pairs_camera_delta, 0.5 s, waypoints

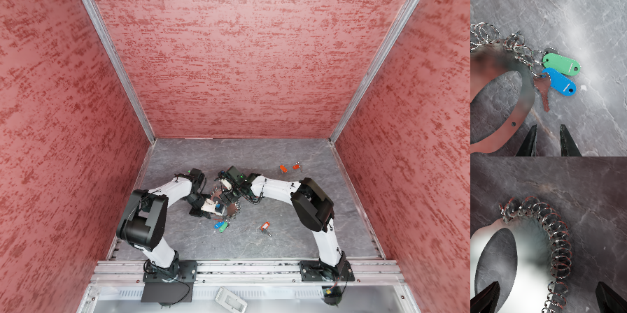R -25 184 931, -34 32 88, 70 -54 47, 91. L -115 264 858, 40 69 60, -33 72 -61, 21. Camera 883, 1 -63 -77

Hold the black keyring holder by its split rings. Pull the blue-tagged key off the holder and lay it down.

R: position x=-9 y=-1 z=-2 rotation rx=+1.5 ry=+0.1 rz=+0.9 grip=+1 | L: position x=+0 y=+0 z=+0 grip=-1
